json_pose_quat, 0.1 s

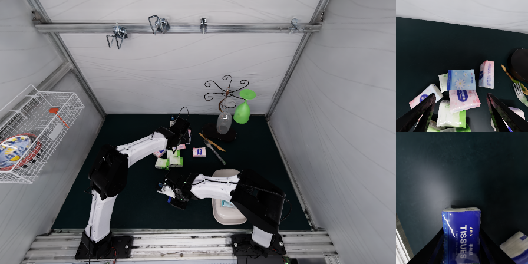R 179 30 24, 8 32 -94, 96 -29 -2, 44. L 486 52 103, 67 10 -74, 15 -99 0, 88. Camera -55 -60 793, 64 -1 -77, -2 -100 0
{"right": {"position": [0.179, 0.030, 0.024], "rotation": [0.107, -0.793, -0.585, -0.132], "gripper": 0.044}, "left": {"position": [0.486, 0.052, 0.103], "rotation": [0.029, -0.929, -0.071, -0.362], "gripper": 0.088}}

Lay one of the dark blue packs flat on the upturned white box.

{"right": {"position": [0.179, 0.014, 0.100], "rotation": [0.101, -0.787, -0.596, -0.121], "gripper": 0.037}, "left": {"gripper": 0.089}}
